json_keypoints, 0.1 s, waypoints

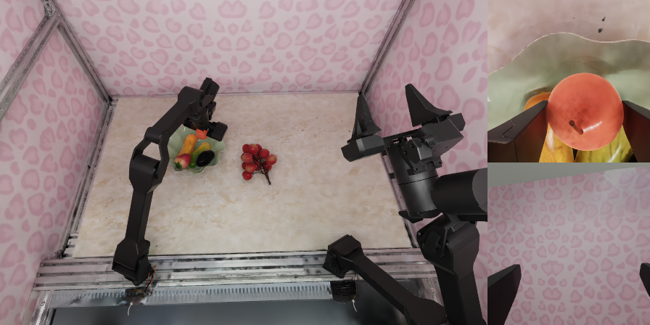R 157 -263 570, 90 23 38, 25 -97 0, 86. L 481 127 87, 27 9 -96, -39 -90 -20, 44. Camera -170 -14 901, 53 -1 -85, -3 -100 0
{"right": {"points": [49.3, -290.3, 524.2, 143.7, -211.2, 569.5, 170.0, -313.9, 569.8]}, "left": {"points": [447.7, 116.2, 202.0, 468.0, 97.9, 80.8, 493.3, 155.5, 93.3]}}

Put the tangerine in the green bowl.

{"right": {"points": [49.5, -291.1, 524.3, 143.7, -212.0, 570.0, 170.3, -314.6, 569.7]}, "left": {"points": [448.7, 115.6, 197.5, 472.6, 105.2, 78.0, 490.9, 147.6, 87.2]}}
